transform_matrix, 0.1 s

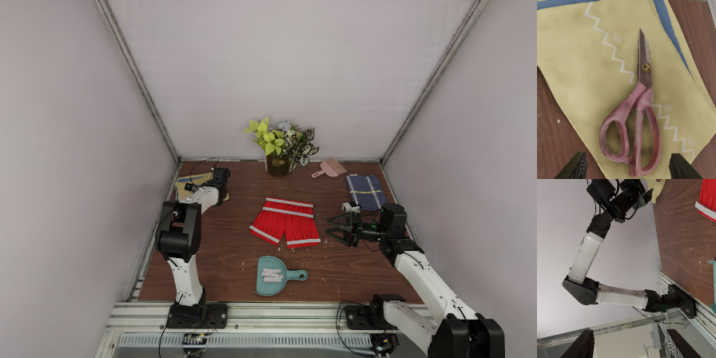R 231 -141 236, 21 97 -13, -19 -9 -98, 50. L 473 344 74, 48 49 -73, 87 -23 43, 57. Camera -98 64 895, 63 0 -78, 0 -100 0
right matrix: 0.958 -0.193 0.212 0.231 -0.233 -0.093 0.968 -0.141 -0.167 -0.977 -0.134 0.236; gripper: 0.050
left matrix: -0.039 0.875 0.483 0.473 0.842 -0.231 0.487 0.344 0.538 0.426 -0.728 0.074; gripper: 0.057

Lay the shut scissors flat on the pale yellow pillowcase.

right matrix: 0.958 -0.193 0.212 0.231 -0.232 -0.093 0.968 -0.141 -0.167 -0.977 -0.134 0.236
left matrix: -0.030 0.875 0.484 0.451 0.844 -0.237 0.481 0.353 0.536 0.423 -0.731 0.126; gripper: 0.065
